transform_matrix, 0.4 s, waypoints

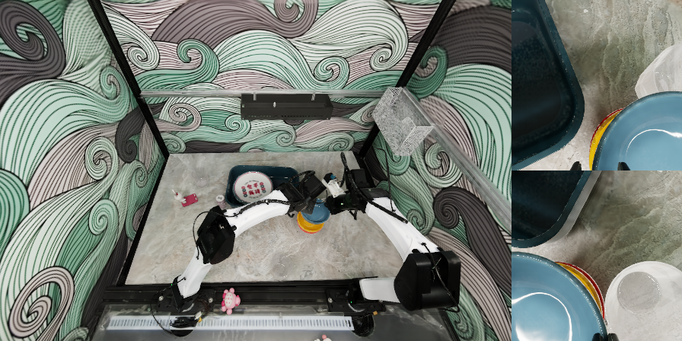R 317 -239 146, 41 28 -87, 41 -91 -10, 6. L 320 -137 157, 49 -31 -82, -45 -89 7, 25. Camera -125 53 884, 65 0 -76, 0 -100 0
right matrix: 0.813 0.409 0.414 0.317 0.314 -0.907 0.280 -0.239 0.490 -0.098 -0.866 0.146; gripper: 0.006
left matrix: 0.751 -0.448 0.486 0.320 -0.334 -0.891 -0.307 -0.137 0.570 0.068 -0.819 0.157; gripper: 0.025

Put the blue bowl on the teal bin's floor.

right matrix: 0.796 0.444 0.412 0.326 0.344 -0.891 0.297 -0.231 0.499 -0.095 -0.861 0.150; gripper: 0.000
left matrix: 0.757 -0.447 0.477 0.302 -0.337 -0.892 -0.301 -0.124 0.560 0.067 -0.826 0.195; gripper: 0.026
